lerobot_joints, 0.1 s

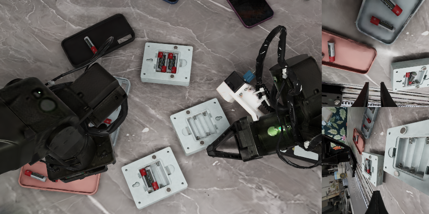R joints 29 85 31 -7 -53 23, 176 -59 72, -14 83 -53, 25 -49 -83, 0. L joints -43 78 48 -59 5 -59, 147 150 75, -5 -8 -100, 28 -96 6, 20. Camera 11 13 723, 35 3 -94, 1 -100 -3
{"right_j1.pos": 28.8, "right_j2.pos": 84.6, "right_j3.pos": 30.7, "right_j4.pos": -7.4, "right_j5.pos": -52.9, "right_j6.pos": 23.5, "right_grip.pos": 0, "left_j1.pos": -42.5, "left_j2.pos": 77.5, "left_j3.pos": 48.2, "left_j4.pos": -59.0, "left_j5.pos": 5.3, "left_j6.pos": -59.2, "left_grip.pos": 21}

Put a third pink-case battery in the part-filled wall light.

{"right_j1.pos": 28.8, "right_j2.pos": 84.6, "right_j3.pos": 30.7, "right_j4.pos": -7.4, "right_j5.pos": -52.9, "right_j6.pos": 23.5, "right_grip.pos": 0, "left_j1.pos": -34.9, "left_j2.pos": 73.4, "left_j3.pos": 45.6, "left_j4.pos": -60.8, "left_j5.pos": 4.2, "left_j6.pos": -44.4, "left_grip.pos": 21}
